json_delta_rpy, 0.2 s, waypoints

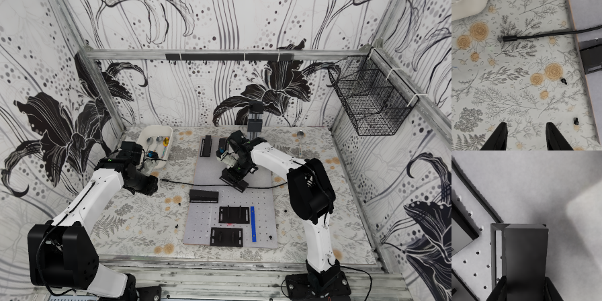R 398 -71 79, 18 26 -95, 74 -68 -4, 29. L 334 249 146, 32 -12 -94, -37 -93 -1, 38. Camera -128 -11 869, 65 -3 -76, -7 -100 -2

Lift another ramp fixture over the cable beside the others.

{"right": {"position": {"x": 29.0, "y": 8.5, "z": 4.3}, "rotation": {"roll": 0.8, "pitch": -2.4, "yaw": -16.0}, "grip": 0.26}, "left": {"position": {"x": -0.1, "y": 0.0, "z": 0.0}}}
